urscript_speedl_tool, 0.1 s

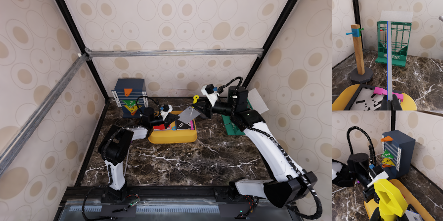R 142 497 454, -84 28 47, 49 0 87, 14. L 63 679 511, 97 4 24, 24 -5 -97, 5. Camera 879, -1 77 64, 100 1 0

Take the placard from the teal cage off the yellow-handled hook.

speedl(in_tool([0.004, -0.011, 0.000, 0.06, 0.03, -0.03]), a=5) # right
rq_move(255) # right
speedl(in_tool([-0.001, -0.012, -0.001, 0.04, -0.02, -0.02]), a=5) # left
rq_move(255) # left
